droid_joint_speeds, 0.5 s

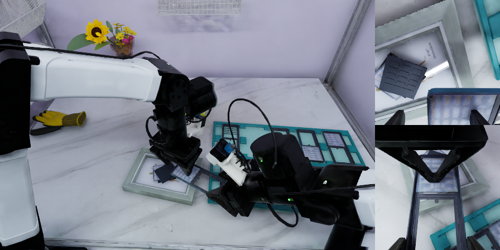R joints 52 49 14 -3 -6 -5, 157 -77 86, 40 68 -61, 86 -51 0, 53. L joints -52 108 84 -64 1 -21, 213 19 84, -2 -3 -100, -52 -86 4, 60. Camera -148 -32 558, 73 5 -68, 5 -100 -2

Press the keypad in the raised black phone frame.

[0.00, 0.01, 0.00, 0.00, -0.01, -0.01, 0.57, 0.00, 0.00, 0.01, 0.00, 0.00, 0.00, 0.37]
